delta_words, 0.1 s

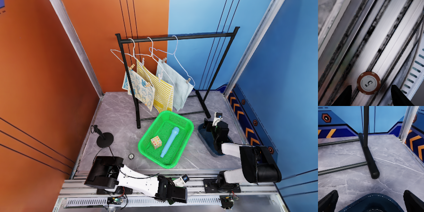R 371 768 512, 13 32 94, 99 -1 -14, 93. L 78 856 114, 32 93 19, 51 0 -86, 58. Camera 877, 0 77 64, 100 0 0

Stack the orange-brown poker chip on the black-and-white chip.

R right 0 L left 3 down 14 away 3 tipaway 0 close 1
